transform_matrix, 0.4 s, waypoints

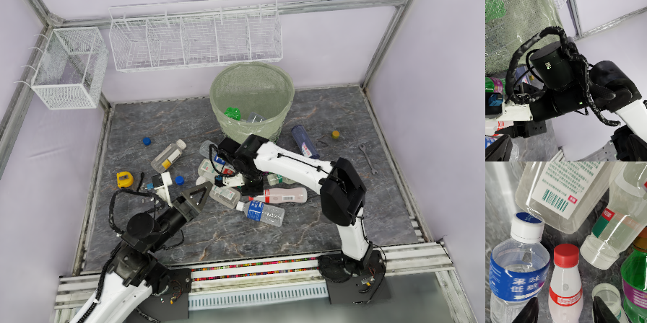R 251 -16 97, 0 -4 -100, 100 -6 1, 47. L 186 119 271, 67 -75 1, -28 -24 93, 91. Camera -110 32 940, 48 -2 -87, -9 -100 -2
right matrix: 0.065 0.998 0.005 0.251 0.997 -0.065 -0.043 -0.016 -0.042 0.008 -0.999 0.097; gripper: 0.047
left matrix: 0.691 -0.280 0.667 0.186 0.621 -0.243 -0.745 0.119 0.371 0.929 0.006 0.271; gripper: 0.091

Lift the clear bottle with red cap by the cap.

right matrix: 0.074 0.997 0.004 0.252 0.996 -0.073 -0.044 -0.006 -0.043 0.007 -0.999 0.089
left matrix: 0.691 -0.298 0.659 0.179 0.632 -0.192 -0.750 0.123 0.350 0.935 0.055 0.272; gripper: 0.092
